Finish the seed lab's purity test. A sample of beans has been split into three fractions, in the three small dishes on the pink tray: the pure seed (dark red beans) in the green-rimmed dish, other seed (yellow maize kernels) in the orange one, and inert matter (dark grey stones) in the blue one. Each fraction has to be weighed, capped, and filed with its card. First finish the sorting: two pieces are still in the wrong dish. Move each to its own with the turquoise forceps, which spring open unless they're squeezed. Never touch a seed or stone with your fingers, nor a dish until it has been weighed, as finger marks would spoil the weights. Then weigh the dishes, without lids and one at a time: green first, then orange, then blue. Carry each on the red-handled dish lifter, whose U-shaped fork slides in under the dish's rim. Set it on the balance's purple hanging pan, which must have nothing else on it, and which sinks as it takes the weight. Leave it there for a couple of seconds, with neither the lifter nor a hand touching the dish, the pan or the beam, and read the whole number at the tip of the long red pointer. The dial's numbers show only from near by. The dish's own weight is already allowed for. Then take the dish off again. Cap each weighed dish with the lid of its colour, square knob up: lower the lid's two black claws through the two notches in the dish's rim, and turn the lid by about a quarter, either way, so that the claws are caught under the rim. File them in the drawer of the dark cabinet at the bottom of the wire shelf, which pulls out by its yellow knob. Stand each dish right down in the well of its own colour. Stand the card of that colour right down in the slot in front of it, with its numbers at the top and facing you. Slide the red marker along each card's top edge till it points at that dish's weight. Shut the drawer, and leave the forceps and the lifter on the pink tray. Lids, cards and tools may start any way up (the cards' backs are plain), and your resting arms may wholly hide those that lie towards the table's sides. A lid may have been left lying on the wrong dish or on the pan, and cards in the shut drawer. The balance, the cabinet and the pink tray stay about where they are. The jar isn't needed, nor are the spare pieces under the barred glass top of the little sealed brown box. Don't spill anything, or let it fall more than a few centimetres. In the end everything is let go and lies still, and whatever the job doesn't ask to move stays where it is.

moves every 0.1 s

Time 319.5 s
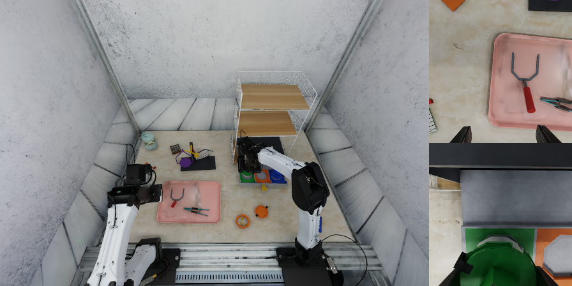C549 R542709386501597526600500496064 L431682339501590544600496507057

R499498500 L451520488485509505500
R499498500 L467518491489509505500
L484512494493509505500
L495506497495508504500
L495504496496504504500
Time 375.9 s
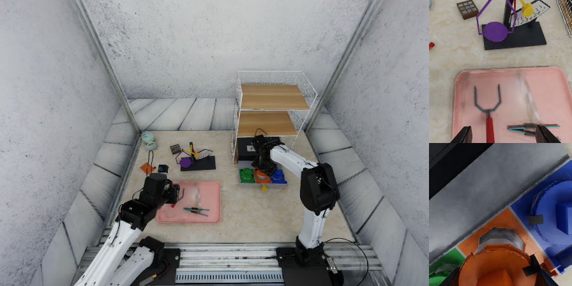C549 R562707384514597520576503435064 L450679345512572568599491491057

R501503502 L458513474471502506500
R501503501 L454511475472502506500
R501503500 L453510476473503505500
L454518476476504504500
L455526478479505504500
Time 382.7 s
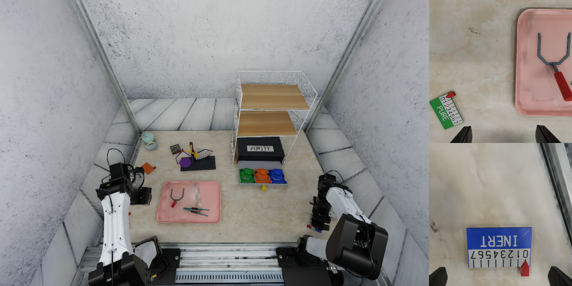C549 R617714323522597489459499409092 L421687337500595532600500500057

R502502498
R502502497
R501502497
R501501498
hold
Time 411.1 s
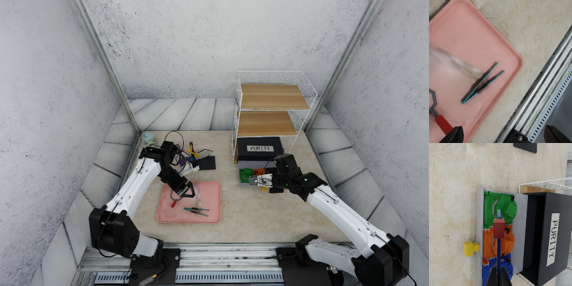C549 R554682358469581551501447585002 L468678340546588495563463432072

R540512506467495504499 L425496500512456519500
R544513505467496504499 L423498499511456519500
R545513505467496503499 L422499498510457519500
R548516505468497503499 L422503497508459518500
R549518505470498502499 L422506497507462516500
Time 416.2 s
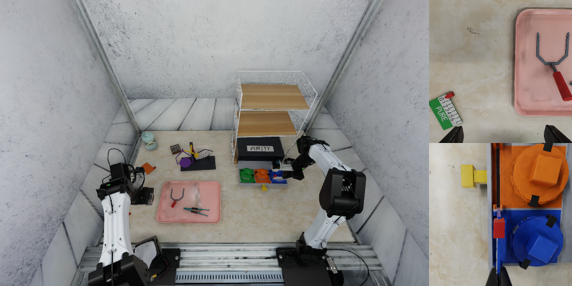C549 R585702370469595501505501600002 L421687337501595532600499499072

R501506499
R501506499
R501506499
R501506499
R501505499
R501505499
R501505499
R501505499
R501505499
R501505499
R501505499
R501505499
R501505499
R501501499
R501497499501499499499
R501493499503499499499
R501490499504499499499
R501490499504500499499
R501490499504500499499
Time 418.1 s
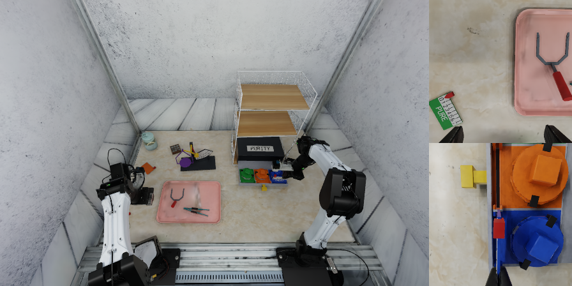C549 R585702370468595501505501600002 L421687337501595532600499499072

R501490499504499499499
R501490499503499499499
R501491499503499499499
R501491499503500499499
R501492499
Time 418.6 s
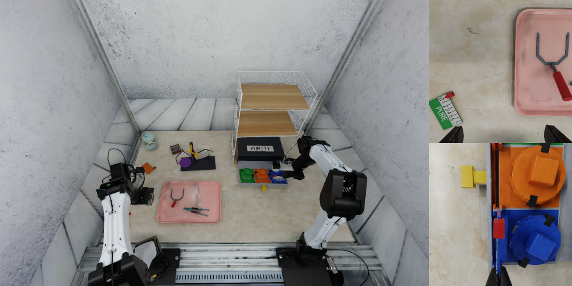C549 R585701370469595503505498600002 L421687337501595532600499499072

R501494500
R501498500
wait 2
R500503499498500500499
R500506499
R500507499497500500499
R500510499496500501499
R499513499495500501499
R499513499495499501499
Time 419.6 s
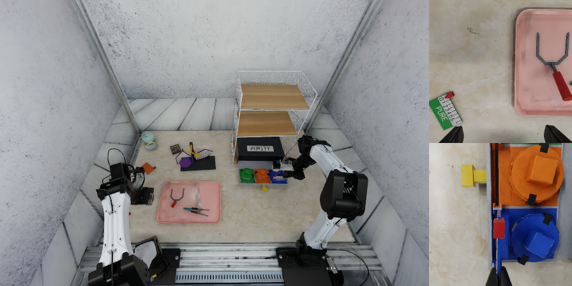C549 R585701370470595503505499600002 L421687337501595532600499499072

R499511499495500501499
R499508499497500501499
R499506499
R499505499
R499505499
R499505499
R499505499
R499505499
R499505499
R499505499
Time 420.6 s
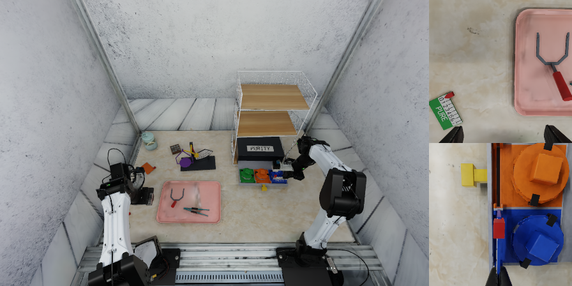C549 R585702370469595501505500600002 L421687337501595532600499499072

R500504499
R500504499
R499504499
R499504499
R499504499
R499504499
R500500499500500499499
R500497499
R501493500502500499499
R501490500503500499499
R501490500503500499499
R501490500503500499499
R501490500503500499499
R501490500503500499499
R501490500503500499499
R501491500503500499499
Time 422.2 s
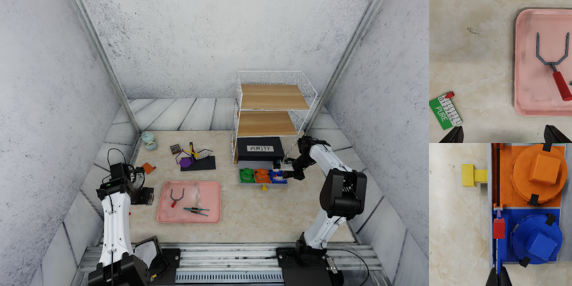C549 R585701370469595502505499600002 L421687337501595532600499499072

R501493500
R501497500
hold
hold
hold
R500500501
R500500502
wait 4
R500499502
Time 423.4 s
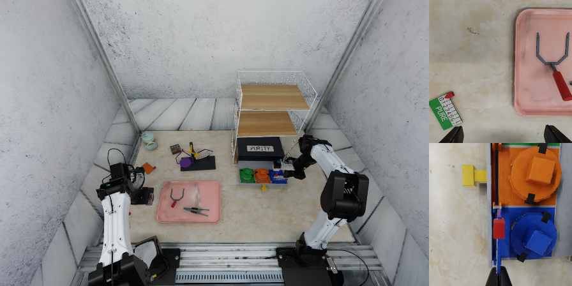C549 R585699370469595504505497600002 L421687337501595532600499499072

R501498502
hold
hold
R500503498
R500503499
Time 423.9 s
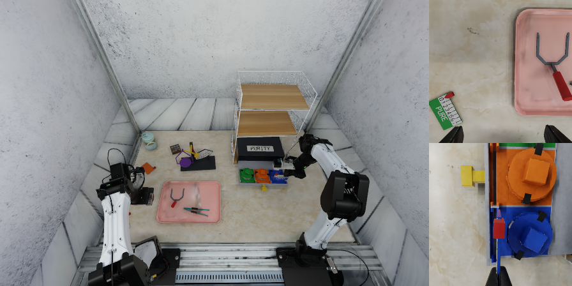C549 R586698371470595505505497600002 L421687337501595532600499499072

R499503499
R499503499
R500503499
R500502499
R500502499
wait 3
R500502498
R500503497
R500504497
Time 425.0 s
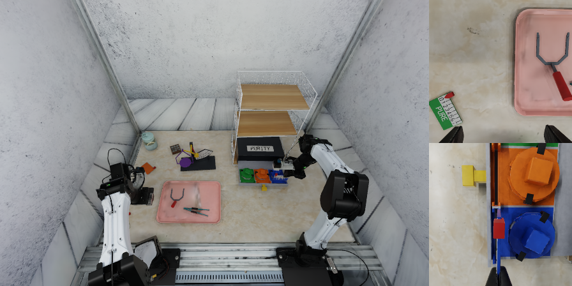C549 R585699370469595503505498600002 L421687337501595532600499499072

R500503498
R500500501
R500500502
hold
R500500502
R500499503
R500499502
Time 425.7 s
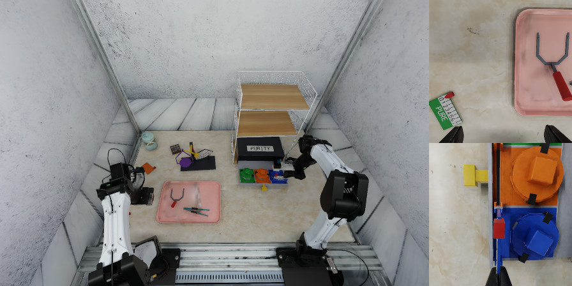C549 R585700370469595503505498600002 L421687337501595532600499499072

R501499502
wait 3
R500502501499500500499
R500505501
R500506501498500500499
R500509500497500500499
R500510499496500501499
R500509499496500501499
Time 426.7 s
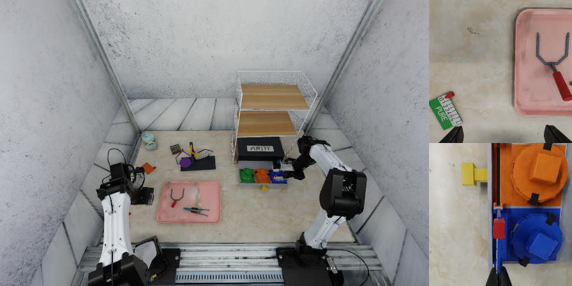C549 R585702370469595501504500600002 L421687337501595532600499499072

R500506500
R500503500
R500503500
R500503499
R499503499
R499503500
R499503500
hold
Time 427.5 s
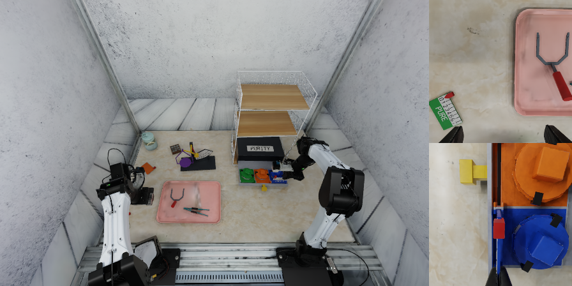C549 R586704370469595499504503600002 L421687337501595532600499499072

R499497499
R499496499
R500496499
R500496499
R499496499
R499497499
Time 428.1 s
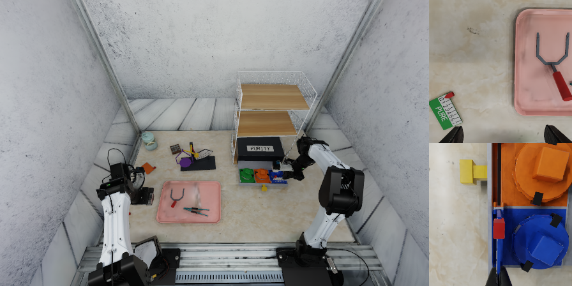C549 R586704370469595499504503600002 L421687337501595532600499499072

R499497499
R500501499
R499504499501501500499
R499507499
R499510499502500500499
R500512499
R500512499503501500499
R499509499
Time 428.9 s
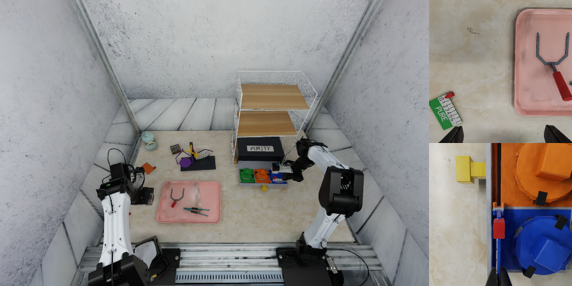C549 R586707370469595500504501600002 L421687337501595532600499499072

R499506499
R499504500
R499503500
R499503500
R500503500
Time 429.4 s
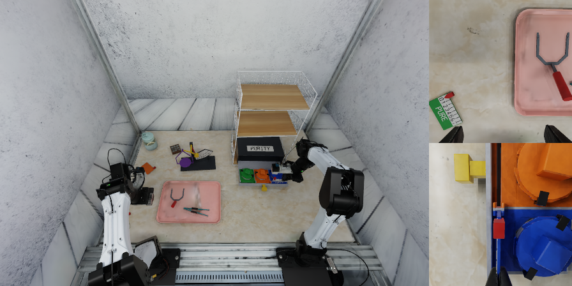C549 R586708370469595501504500600002 L421687337501595532600499499072

R500503500
hold
hold
hold
hold
R499500500500500500525
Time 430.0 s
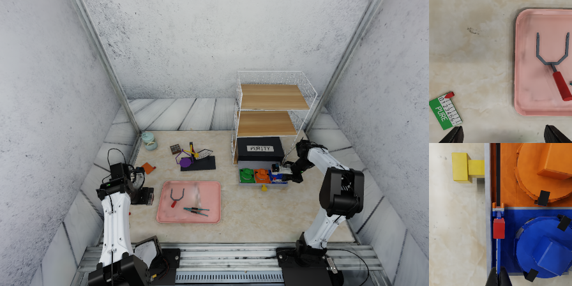C549 R586708370469595502505500600006 L421687337501595532600499499072

R499500500500500500525
R500500500500500500517
hold
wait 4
R493497501
R485495501
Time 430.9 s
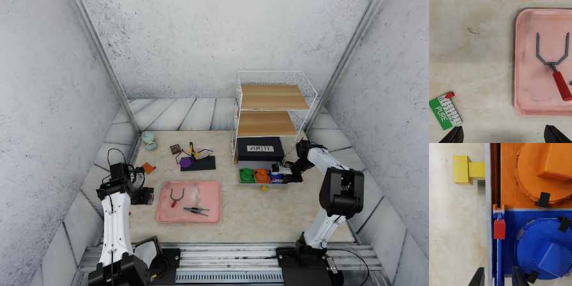C549 R585708369468595501505500600025 L421687337501595532600499499072

R487495502
R486495502
R488495502
R487495503
R489495503
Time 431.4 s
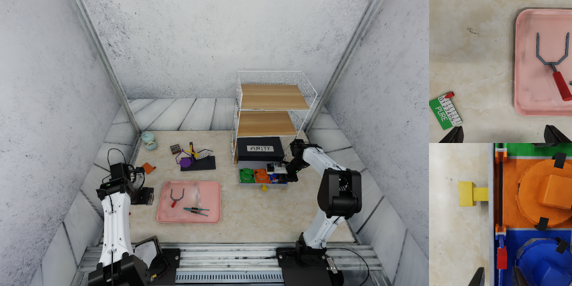C549 R579707369468595501504501600025 L421687337501595532600499499072

R492495503
R493495504
R492494504
R491494505
R491494505
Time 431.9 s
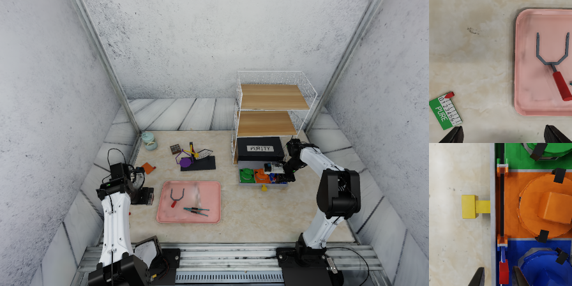C549 R576706369468595500505502600025 L421687337501595532600499499072

R493494506
R495494506
R498494506
R499494506
R499494506
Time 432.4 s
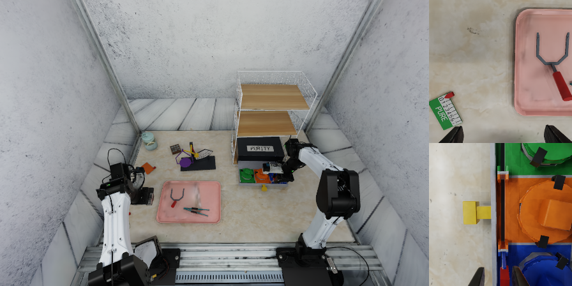C549 R574706369469595500505502600025 L421687337501595532600499499072

R499495506
R500496505
R500498503
hold
hold
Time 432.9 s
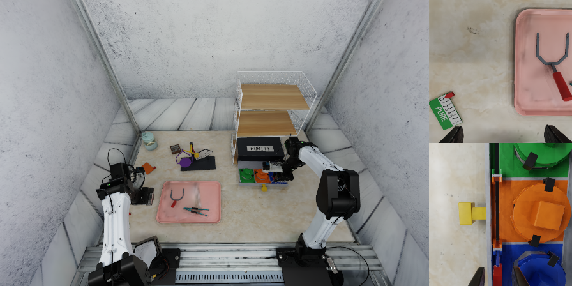C549 R574705370469595502505500600025 L421687337501595532600499499072

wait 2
R501501500500499499500
R501501499
R501501499500499499495
R500501499500499500495
R500501499500499500492
R500501499499499500492
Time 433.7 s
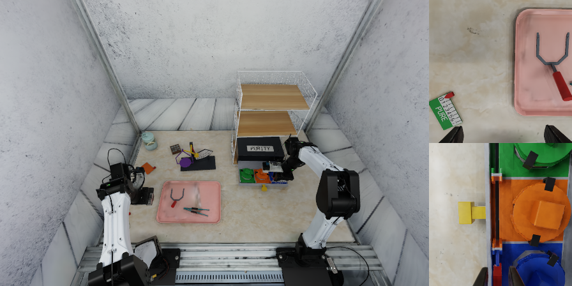C549 R574705370469595502505500600017 L421687337501595532600499499072

R500501499499499500492
R500501499500499500493
R500501499499499500495
R500501498499499500495
R500501499499500500495
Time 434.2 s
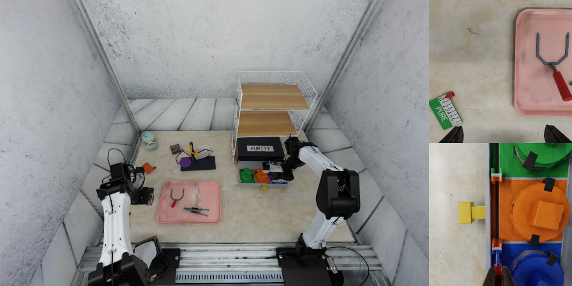C549 R574705370469595502504500600006 L421687337501595532600499499072

R500501499499500500495
R500501499499500500495
hold
R500501499499500500506
hold
R505501499
R510502499
R514502499
R516502499
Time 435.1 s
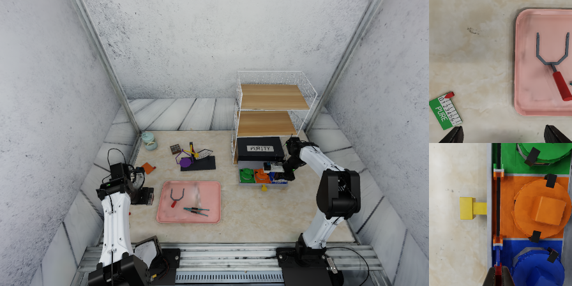C549 R576705370469595502504500600006 L421687337501595532600499499072

R513502499
R512502499
R511502499
R512503499
R512503499
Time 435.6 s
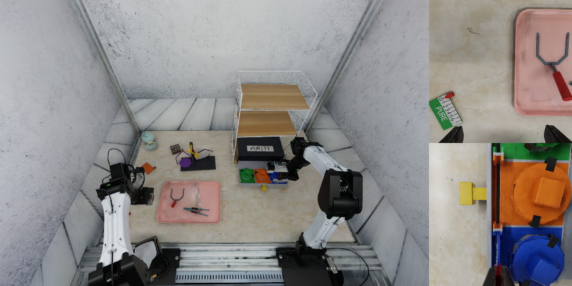C549 R580704370469595502503499600006 L421687337501595532600499499072

R512504499
R512503498
R509504498
R506503499
R504503499
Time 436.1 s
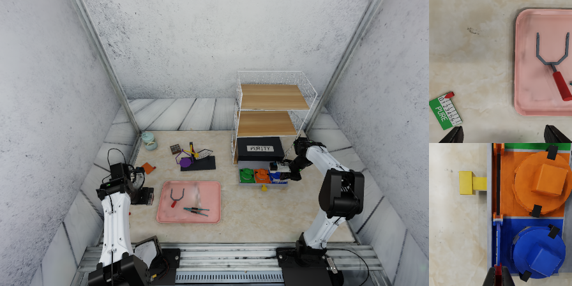C549 R582704370469595502503499600006 L421687337501595532600499499072

R504504499
R504504499
R504504499
R503503499
R501502499
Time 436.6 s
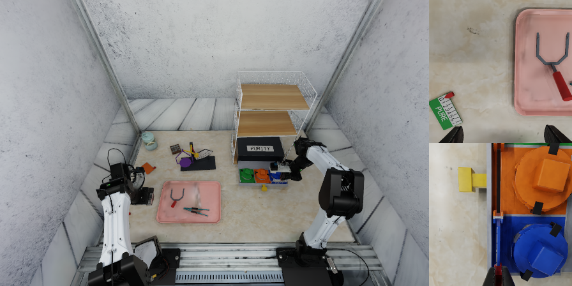C549 R583705370469595501504500600006 L421687337501595532600499499072

hold
hold
R500501499500500500521
R500501499500500500521
R500501499500500500513
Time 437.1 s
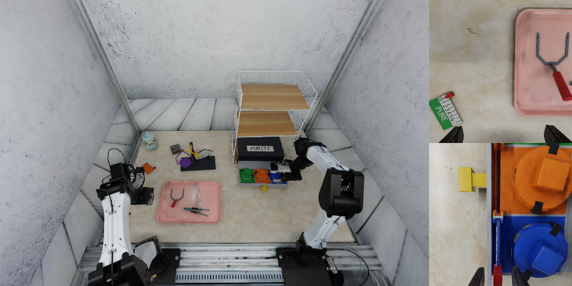C549 R583705370469595501504500600026 L421687337501595532600499499072

hold
hold
hold
hold
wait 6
R500490501 L488496495498498500500
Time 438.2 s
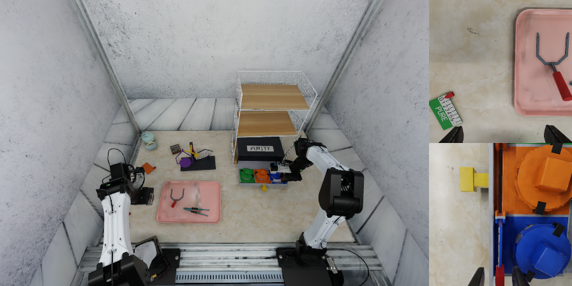C549 R583705369469595501504501600026 L421687337501595532600499500072

R500480501 L475492490496495499500
R503463496500508499500 L463506485491490497500
R506448492500515497500 L460522483488489496500
R515447475499535495500 L462539480484488494500
R522451461498553494500 L462545480483487495500
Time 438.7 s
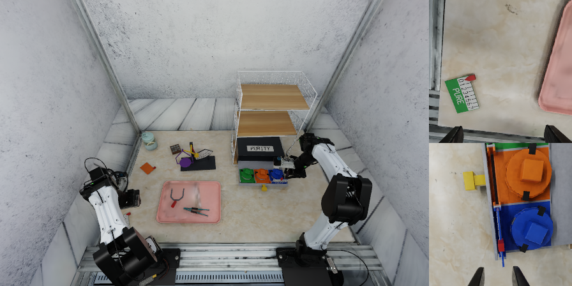C549 R586693367473596508522498598026 L406693331501598520598495519072

R526464452497566495500 L461549480483486497500
R527476451497573498500 L459549481483485499500
R528484454499576501500 L462552482486486501500
R530487456503578503500 L465555483487488502500
R531498459506572505500 L477539487491492502500
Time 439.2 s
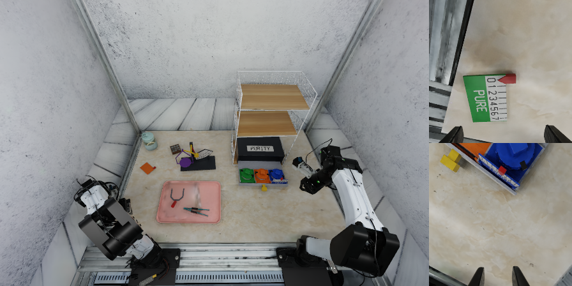C549 R597684346490596525589497546026 L392712326503600502593496537072

R531509462509565505500 L486521493495496503500
R521510479507544504500 L492506497498498503500
R512503496506525502500 L498504495498498502500
R506495510506511500500 L501504494497498500500
R505495511505506499500 L502503493497498500500
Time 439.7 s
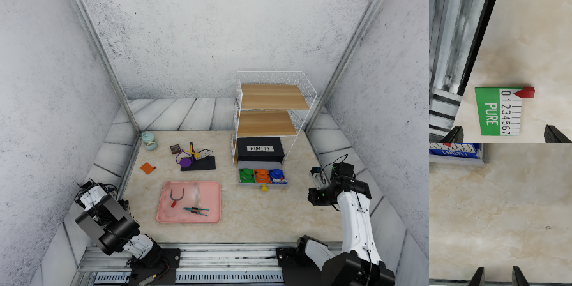C549 R602687336499595530600500502026 L389715326500600502592499539072

R504495509505503499500 L502503493497499499500
R503496508504502499500 L502502495
R503496507503501499500 L502501496
R501497505 L502501497
R501498503 L503501498
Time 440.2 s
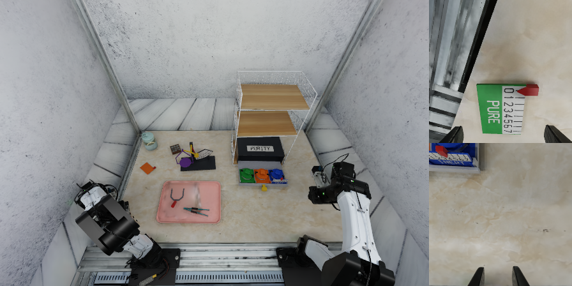C549 R603687338500595533600500500026 L389716325500600500592500540072

R501498501 L502501498
L502501499
hold
hold
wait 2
L499507500
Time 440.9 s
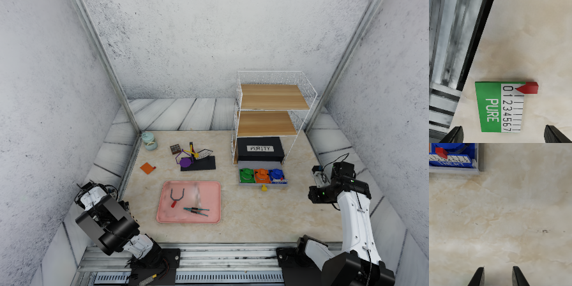C549 R603687338500594533600500500026 L390716324501600500592499540072

L499512499
L498515499
L495513501501499502500
L493507504502500503500
L493506504502500503500
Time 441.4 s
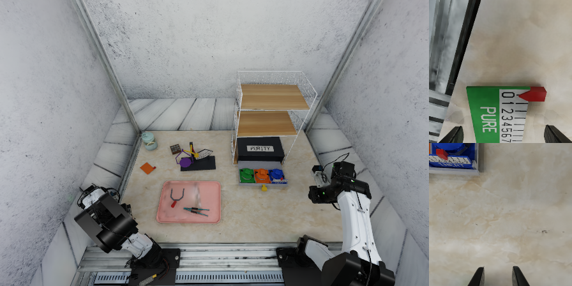C549 R603686338500594533600500500026 L391720323503600498591498541072

L493506504502500502500
L495509503
L495509503
L496507504
L495504504502501502500
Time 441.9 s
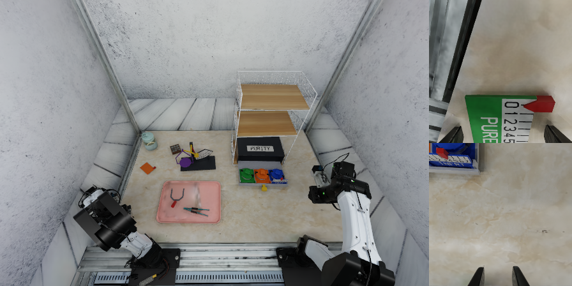C549 R603686338500594533600500500026 L391723323503600498591498541072

L495503504502501502500
L495503504502501503495
L495503504502500502495
L496503504502500502492
L497503504502500501495
L499502504
